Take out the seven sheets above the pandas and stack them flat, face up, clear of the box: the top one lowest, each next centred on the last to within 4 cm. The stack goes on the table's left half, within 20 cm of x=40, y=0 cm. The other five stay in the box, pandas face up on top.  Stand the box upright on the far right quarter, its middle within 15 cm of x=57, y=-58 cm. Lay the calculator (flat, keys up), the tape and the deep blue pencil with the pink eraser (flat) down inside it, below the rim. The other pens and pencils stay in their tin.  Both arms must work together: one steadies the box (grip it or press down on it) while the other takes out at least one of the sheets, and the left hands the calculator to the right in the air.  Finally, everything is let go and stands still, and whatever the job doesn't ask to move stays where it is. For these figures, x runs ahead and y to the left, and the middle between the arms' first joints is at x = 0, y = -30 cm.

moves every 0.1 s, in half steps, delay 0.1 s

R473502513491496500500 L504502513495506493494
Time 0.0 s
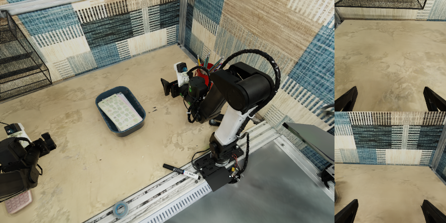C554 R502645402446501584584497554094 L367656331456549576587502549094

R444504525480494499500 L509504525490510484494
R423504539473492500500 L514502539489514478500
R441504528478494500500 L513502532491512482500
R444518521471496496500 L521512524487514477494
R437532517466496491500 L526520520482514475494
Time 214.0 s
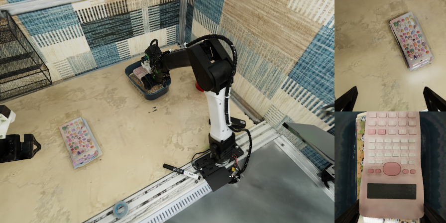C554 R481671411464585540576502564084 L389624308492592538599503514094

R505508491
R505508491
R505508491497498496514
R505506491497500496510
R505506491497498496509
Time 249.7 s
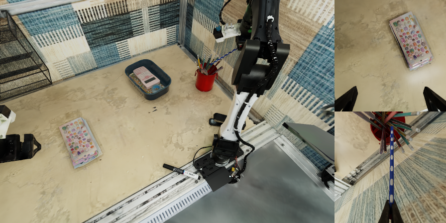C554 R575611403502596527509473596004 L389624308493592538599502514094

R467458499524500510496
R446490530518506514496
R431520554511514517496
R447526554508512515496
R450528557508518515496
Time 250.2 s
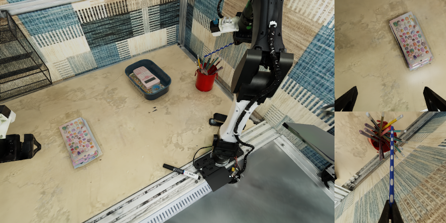C554 R567606402497594535511465593004 L389624308493592538599502514094

R446530560510522516496
R430536565510524519496
R447530554509518514496
R450528553509520514496
R446528551510522516496
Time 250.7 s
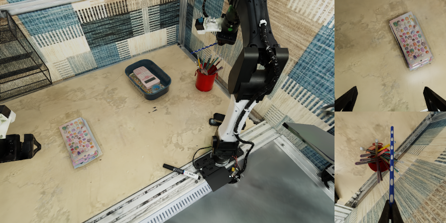C554 R554611409492592538523464591004 L389624308493592538599502514094

R431536554509524518496
R445530546509518514496
R446530544509520514496
R440532541510522516496
R424536542509524518496
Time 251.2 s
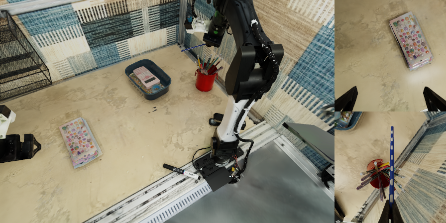C554 R544616412488591540533465588004 L389624308493592538599502514094

R438526537508518515496
R440524537510520516496
R438532533509522518496
R423542530508524520496
R437528526508518515496
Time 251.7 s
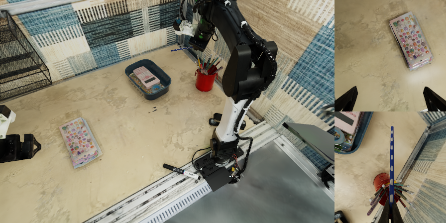C554 R528623414483589542544469584004 L389624308493592538599502514094

R437524526511518517496
R435528525510520519496
R423538518509522523496
R434522518509516518496
R436518519510518521496
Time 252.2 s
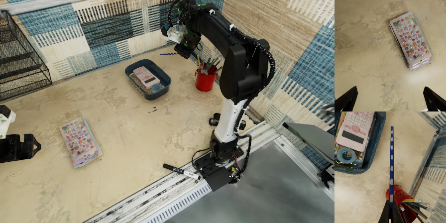C554 R515630412478588542553474581004 L389624308493592538599502514094

R434522515510520521496
R420536506508522524496
R435524507508516520496
R437520508510518521496
R435518509510520523496
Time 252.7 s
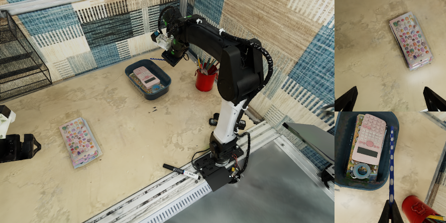C554 R503636410474586543561480577004 L389624308493592538599502514094

R424530499508520524496
R435518500507514522496
R436516498509516523496
R434520497507520526496
R430530488505520525496
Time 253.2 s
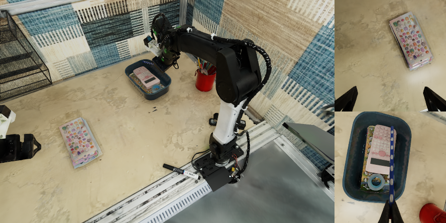C554 R492642405470584545569487571004 L389624308493592538599502514094

R438518493506514523496
R446510499507514522496
R455508504508516520496
R457510500506514519496
R459512497505510516496
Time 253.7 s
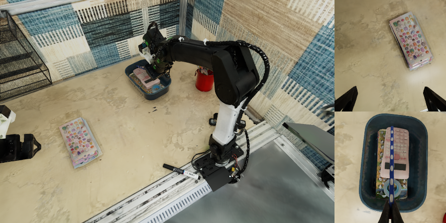C554 R482647400465582544574495568004 L389624308493592538599502514094

R465508502506510514496
R469506507506510514496
R471504508507508513496
R472506506507508513496
R473508504506506510496
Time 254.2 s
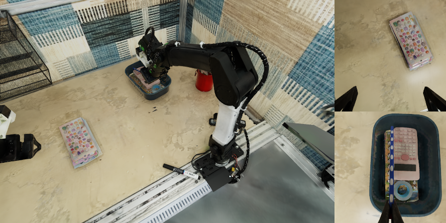C554 R479649397463581545576499565004 L389624308493592538599502514094

R473508504506506510496
R477504509507506508496
R482502513507506508496
R488502514508504506496
R488502514509504505496
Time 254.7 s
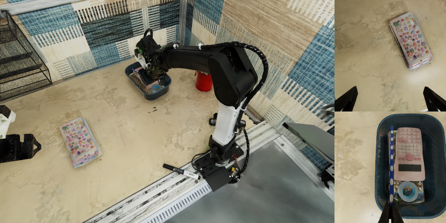C554 R476649396461580545577501564004 L389624308493592538599502514094

R488504514507502504496
R488500514507502504496
R489502512506502505496
R491504509
R495506504
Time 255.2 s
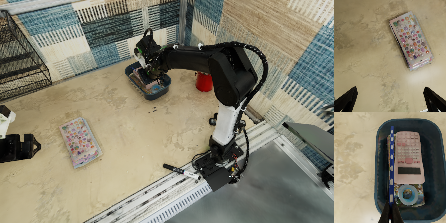C554 R475649398460578548578501563004 L389624308493592538599502514094

R496502503
hold
hold
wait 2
R501530498
R501552498502498501496
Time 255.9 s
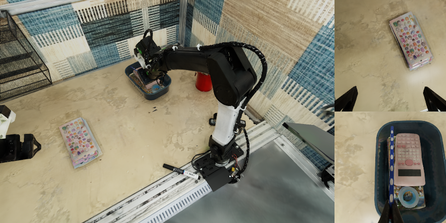C554 R475650398460578549578501563004 L389624308493592538599502514094

R499554497
R496548503
R488528510508498506496
R488524510510496507496
R489524508506496505496
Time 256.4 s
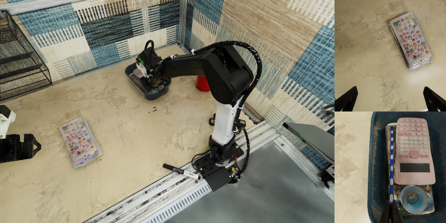C554 R476662397460578548578501563004 L389624308493592538599502514094

R490518506507496504496
R489512508505496503496
R493510505505498503496
R495508504
R499512502
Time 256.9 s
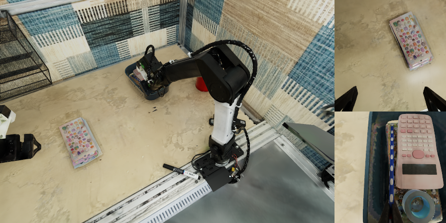C554 R475665398459577549578501563004 L389624308493592538599502514094

R500516500
R500516500
R501514498
R502512496
R505510496
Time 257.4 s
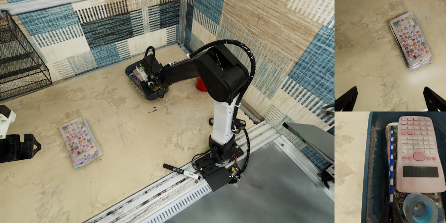C554 R474666399458575551578501563004 L389624308493592538599502514094

R505510494
R505510494
R505510494
R505510494
R504508493
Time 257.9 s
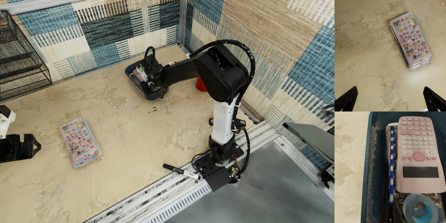C554 R474666399458575551578501563004 L389624308493592538599502514094

R504508493
R504508493
R504508493
R504508493
R503508495
R505508496
R505508496
R505506496
R504504497
R502504496
R502504496
R504504497
R502504496
R502504496
R502504496
R502504496
R504504497
R501504498498500499514
R501504498498500499512
R500500500500500500510
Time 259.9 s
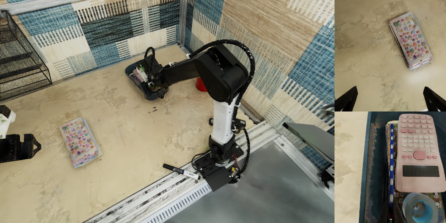C554 R475667399459575551577500563015 L389624308493592538599502514094

hold
hold
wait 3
R492464520
R485430542
R485386542
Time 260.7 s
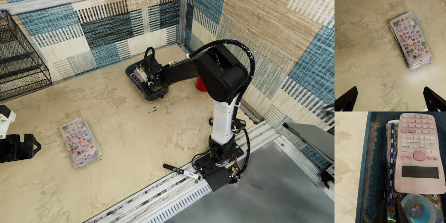C554 R476667398462579547577499564015 L389624308493592538599502514094

R481344540507498508500
R483356536513500514534
R497346519515500515534
R508336502517502515518
R504350509520502517500
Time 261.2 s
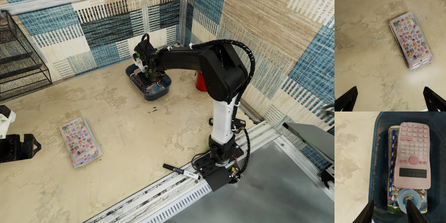C554 R476654397465584541576500565049 L389624308493592538599502514094

R493370521523502521500
R489404530521504520500
R483424532519504519500
R479424536523502521500
R477420540525502522500
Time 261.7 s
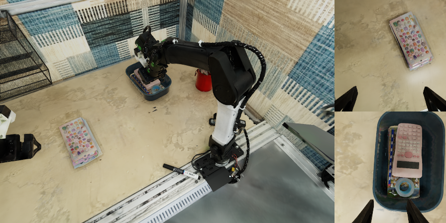C554 R478647395465585541576500565049 L389624308493592538599502514094

R476424537523502521500
R479434532519502519500
R484454521515502515500
R492480511508500506500
R497500505
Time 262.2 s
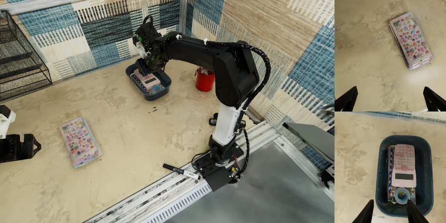C554 R475637400458576549577501564049 L389624308493592538599502514094

R499506502
R500508500
R501508498
R501508498
R501508498
R501508498
R501508498
R501508498
R501508498
R501508498
R500508500
R502508501
R501508498
R501506498
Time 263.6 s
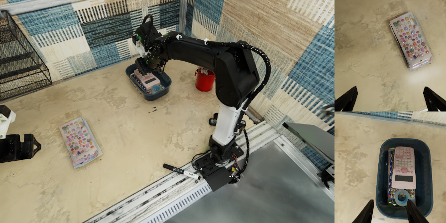C554 R475637400458576549576500565049 L389624308493592538599502514094

hold
hold
hold
hold
hold
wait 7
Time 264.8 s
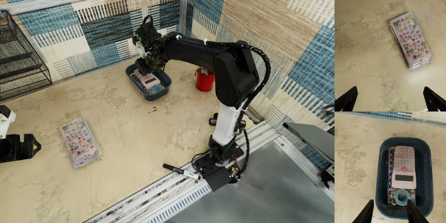C554 R475638400458576549576500565049 L389624308493592538599502514094

done
